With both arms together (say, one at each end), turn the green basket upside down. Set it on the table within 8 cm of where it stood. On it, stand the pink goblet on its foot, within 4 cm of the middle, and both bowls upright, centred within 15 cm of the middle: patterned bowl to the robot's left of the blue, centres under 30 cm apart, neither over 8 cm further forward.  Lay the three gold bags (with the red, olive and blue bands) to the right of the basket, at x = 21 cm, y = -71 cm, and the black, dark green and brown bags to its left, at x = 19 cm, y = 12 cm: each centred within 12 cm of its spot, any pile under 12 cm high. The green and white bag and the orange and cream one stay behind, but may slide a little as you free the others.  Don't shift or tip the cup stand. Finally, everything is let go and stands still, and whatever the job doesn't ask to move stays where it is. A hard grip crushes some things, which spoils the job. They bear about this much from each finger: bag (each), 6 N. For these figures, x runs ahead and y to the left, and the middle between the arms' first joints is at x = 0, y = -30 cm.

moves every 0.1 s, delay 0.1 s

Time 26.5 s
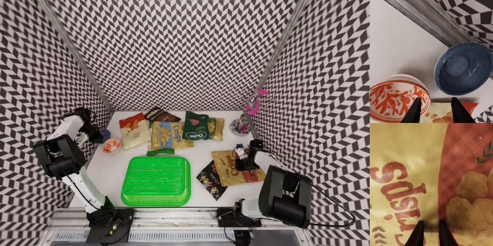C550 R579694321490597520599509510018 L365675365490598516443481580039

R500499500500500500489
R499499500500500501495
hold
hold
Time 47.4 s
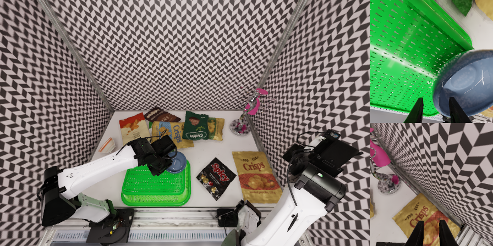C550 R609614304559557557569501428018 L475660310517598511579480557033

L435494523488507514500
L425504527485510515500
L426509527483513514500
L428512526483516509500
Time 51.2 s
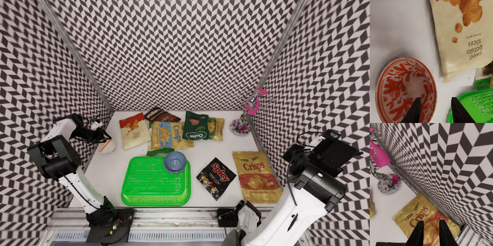C550 R609614304559557557569501428018 L379674362540589523588456517038

L506515501498498498500
L507515500498498498500
L506514500498498498500
L506514499498498498500
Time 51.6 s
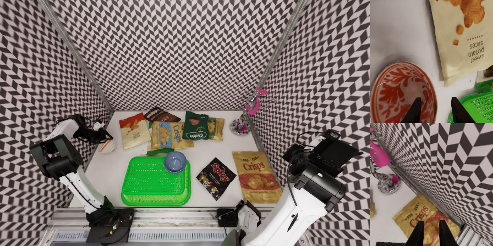C550 R609614304559557557569501428018 L380677363540588524588455517038

L504511498498498498500
L504509497498499498500
L503507497498499498500
L503507496497499498500
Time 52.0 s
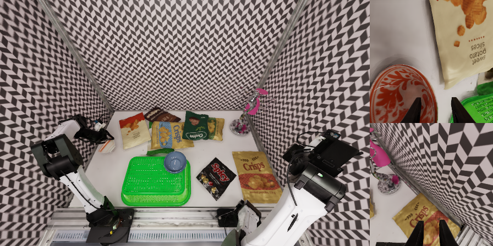C550 R609614304559557557569501428018 L380678364540588524588455517038

L503507496497499498500
L503506496498499498500
L503505496
L502503497
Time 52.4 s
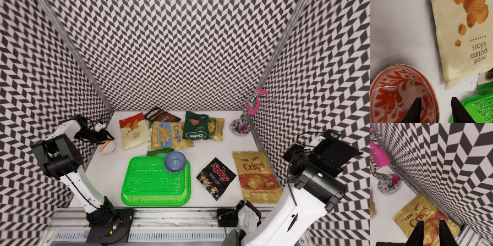C550 R609614304559557557569501428018 L381679363541588523587455518038

hold
hold
hold
L500499500500499500494
L500499500500499500494
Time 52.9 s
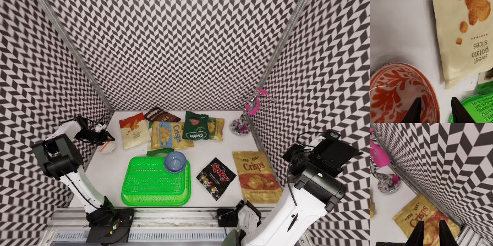C550 R609614304559557557569501428018 L381680363542588523587454518038

L500499500500500500494
L500499500500500500487
L500499500500500500494
L500499500500500500487
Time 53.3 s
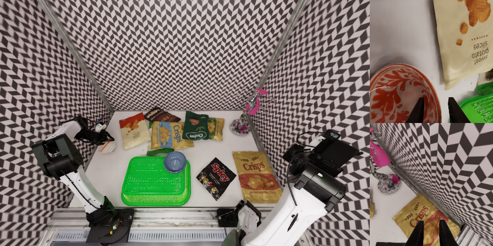C550 R609614304559557557569501428018 L381680363541588523587454519029

L500499500500500500487
L500499500500500500487
L500499500500500500490
L500499500500500500491
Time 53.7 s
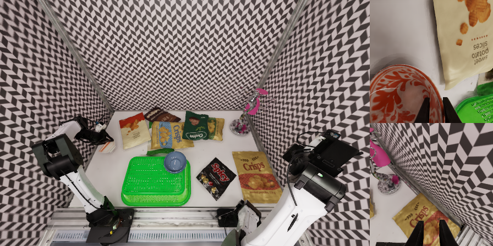C550 R609614304559557557569501428018 L381680363541588523587454519016

L500499500500500501493
L499499500500500501494
L499500500500500501495
L499499500500500501495
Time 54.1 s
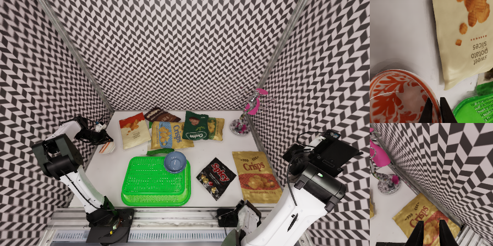C550 R609614304559557557569501428018 L381680363542588524587454519009

L499499500500500501504
hold
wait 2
L499486500
L500473500
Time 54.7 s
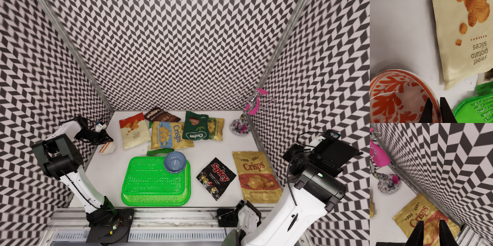C550 R609614304559557557569501428018 L381680363542588523587454519009

L511467493499504505500
L522465486498508509500
L526470482498509509500
L530473477498510511500
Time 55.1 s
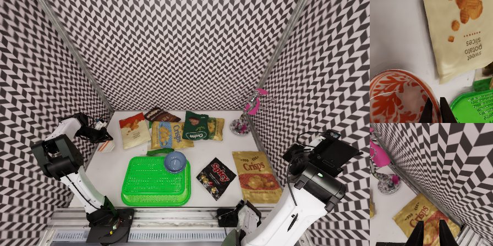C550 R609614304559557557569501428018 L385674362538590520590459516009

L529479473499511513500
L525485474498511514500
L526484475501512515500
L526483476503514516500
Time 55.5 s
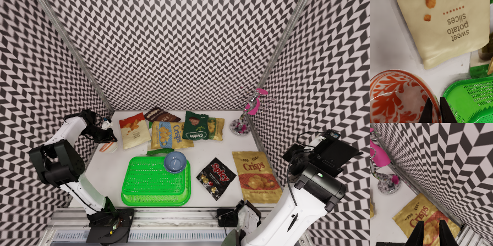C550 R609614304559557557569501428018 L394669356531594514594468507009

L522485478504513514500
L522484480505514514500
L523485480507514515500
L520488481506513514500
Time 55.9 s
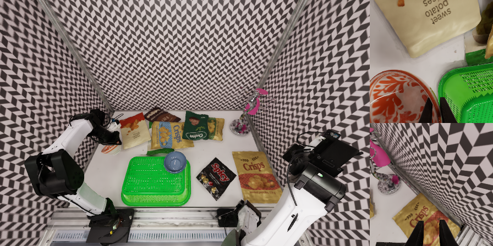C550 R609614304559557557569501428018 L405664348521597511598480493009

L523487481508515513500
L522487482510515513500
L518490484509514511500
L521489484511515510500
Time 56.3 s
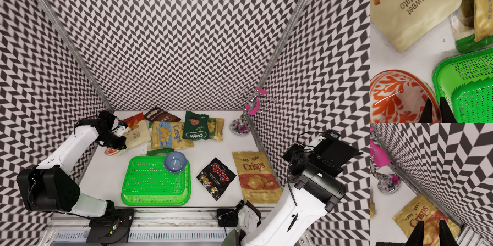C550 R609614304559557557569501428018 L416661339511598514596493474009

L522489485513516510500
L517491487511514509500
L521490486513516508500
L522490487515517508500
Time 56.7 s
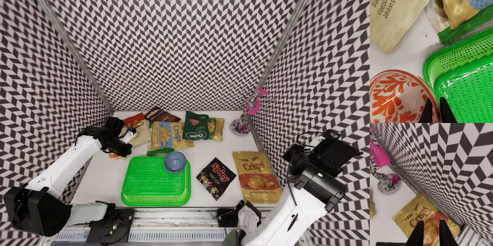C550 R609614304559557557569501428018 L425659331508598520590501457009

L515493490513513507500
L519491490515515505500
L521492491517516505500
L515494494514513504500
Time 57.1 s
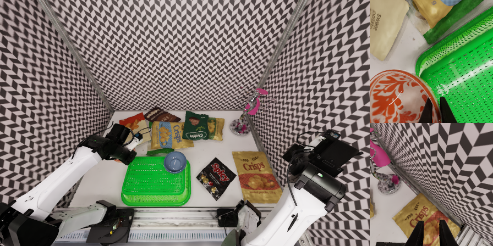C550 R609614304559557557569501428018 L432658324508596527581510443009

L520492493516515502500
L520492496517514501500
L518494497516512501500
L519494498515512499500
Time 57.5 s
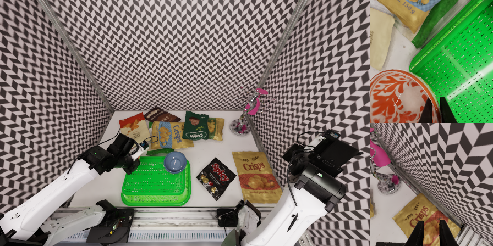C550 R609614304559557557569501428018 L439659316512593534569517430009

L516495503514509498500
L514496504514508499500
L511499507512505498500
L506501512510502498500
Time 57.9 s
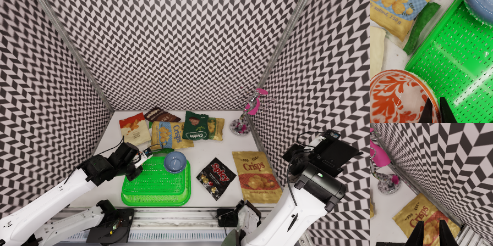C550 R609614304559557557569501428018 L444660312517591539561521424009

L504502514509500498500
L504498514509500499500
L504498513508500498500
L503500511507500499500
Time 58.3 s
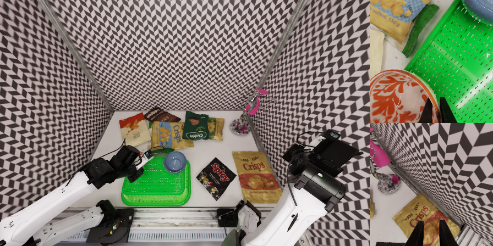C550 R609614304559557557569501428018 L444663312518589541561523424009

L502503510506500499500
L502506509505500499500
L501506507504501500500
L501505505
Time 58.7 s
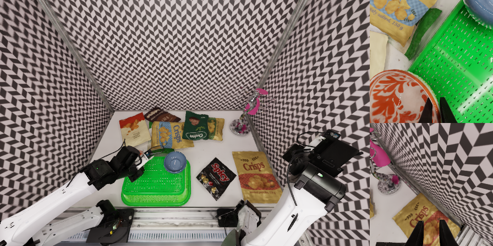C550 R609614304559557557569501428018 L445663314519587545561525425009

L500504504
L500504503
L500504503
L500504503
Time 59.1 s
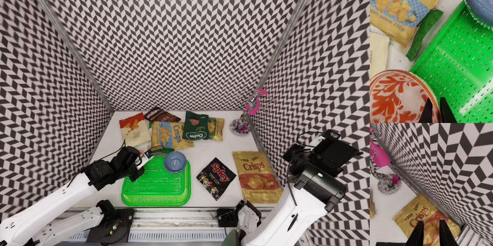C550 R609614304559557557569501428018 L445663315519587546561526425009

L500504502
L500504501
L500503500
L499503499
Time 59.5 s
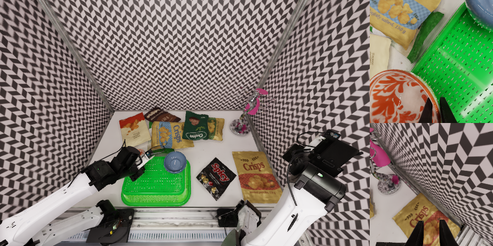C550 R609614304559557557569501428018 L445663316519586547561528425009

L499503498
L499503498
L499503498
L499503498
L499502498499500500526
L499502498499500500526
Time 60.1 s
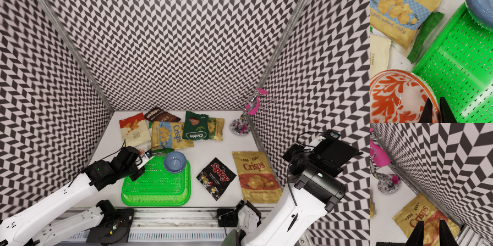C550 R609614304559557557569501428018 L445664315519586547560528425012

L500500499499500500519
L502492503
L503491504503499498500
L503491504503499498500
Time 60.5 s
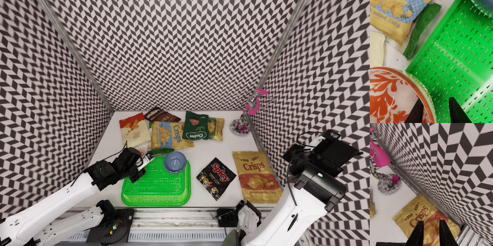C550 R609614304559557557569501428018 L444666314517588544560526424032

L501478501503499498500
L499465497503499498500
L505458494501503498500
L510462490498507500500
L533478489493517503500
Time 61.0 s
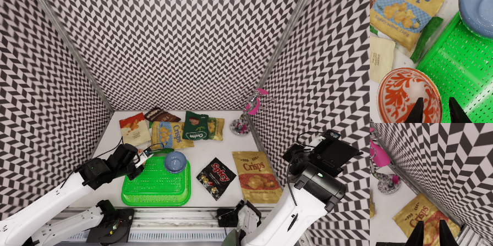C550 R609614304559557557569501428018 L446655315521586547559527424032

L553491490489527505500
L571501491489533506500
L578504493490535505500
L581505493493535503500
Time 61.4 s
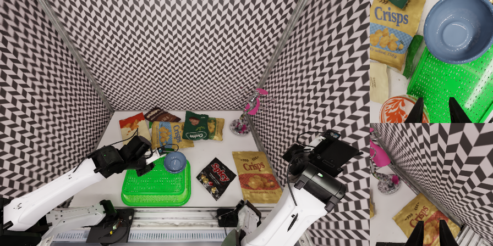C550 R609614304559557557569501428018 L463651313526591533537522410032

L583502495496533500500
L583509495496529499500
L583515495496525499500
L580525496495516500500
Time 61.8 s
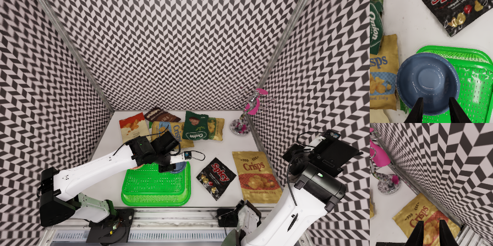C550 R609614304559557557569501428018 L490653313532593518506516402032

L577533497494509501500
L571544498492498502500
L566552499490489503500
L562557499489481502500
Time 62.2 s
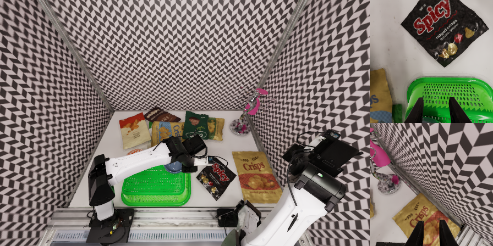C550 R609614304559557557569501428018 L514665313530595509496511401032

L560559499488476501500
L539541498491480500500
L520522497494486499500
L505505497497492499500
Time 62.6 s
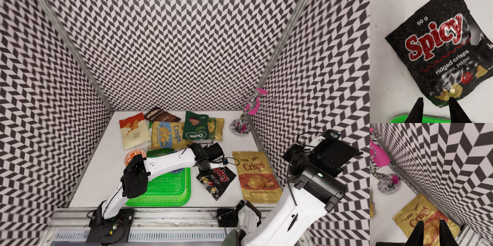C550 R609614304559557557569501428018 L530682313526596505513502401032

L504499498499496498500
L503499498499497498500
L503499498
L502499497
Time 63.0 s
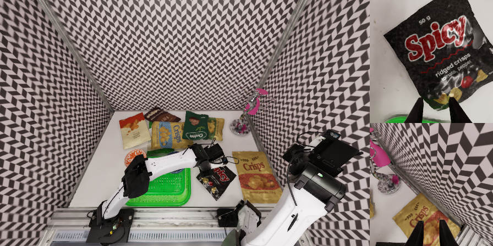C550 R609614304559557557569501428018 L531683313527596505518500402032

L501499497
L500500497
L499500497
L499500498
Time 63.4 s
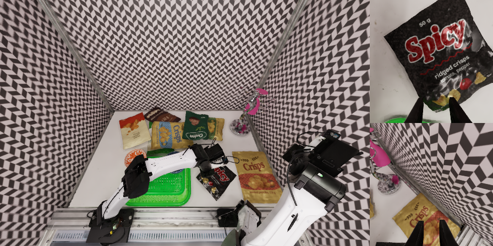C550 R609614304559557557569501428018 L532683312527596505519500402032

hold
L500497500
L500497501
L500497501
L500497500
L500497500
L500498501
L500498501
L500498500
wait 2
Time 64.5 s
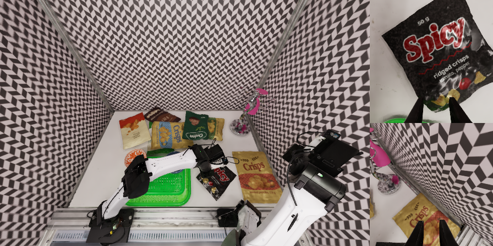C550 R609614304559557557569501428018 L531683312527596505519500402032

hold
hold
hold
R500500500500500500487 L506509500500499501483
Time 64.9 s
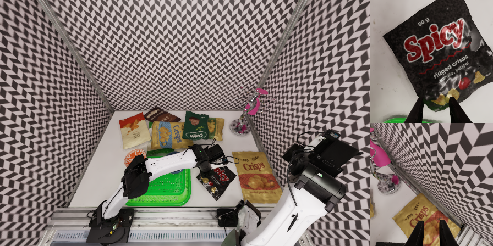C550 R609614304559557557569501428018 L531682312527596505519500402032

R500500500500500500487 L513516499500498501483
R500500500500500500495 L513517499500499501488
L512528499500498502500
L508538500499497504500
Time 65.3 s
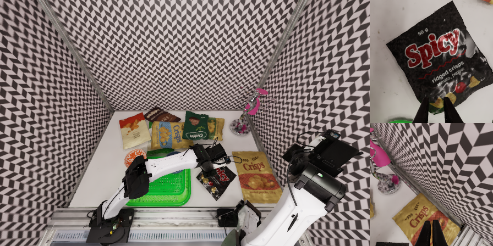C550 R609614304559557557569501428002 L534680312530595506519500402019

L509539502499497504500
L508537503500497503500
L507529503500497502500
L505525503
